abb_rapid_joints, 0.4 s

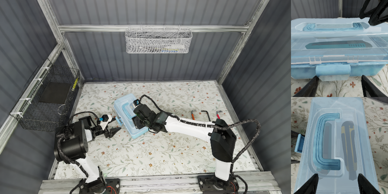R joints 57 110 87 -24 19 19, 323 100 145, 60 36 -71, 51 -86 -1, 61. L joints 18 101 31 23 74 47, 325 243 74, 47 -86 -21, -88 -48 0, 69. Camera -120 84 879, 63 -3 -77, -4 -100 1
T_ROB_R: MoveAbsJ [56.7,110.4,86.7,-24.1,18.7,19.4], vmax, fine, tool0;
T_ROB_R: g_MoveTo 61.0;
T_ROB_L: MoveAbsJ [18.4,101.2,30.6,22.5,74.5,46.9], vmax, fine, tool0;
T_ROB_L: g_MoveTo 69.3;

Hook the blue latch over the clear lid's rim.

T_ROB_R: MoveAbsJ [56.8,110.8,86.5,-26.7,18.1,19.4], vmax, fine, tool0;
T_ROB_R: g_MoveTo 60.8;
T_ROB_L: MoveAbsJ [15.7,104.8,29.6,35.8,69.8,37.7], vmax, fine, tool0;
T_ROB_L: g_MoveTo 69.8;
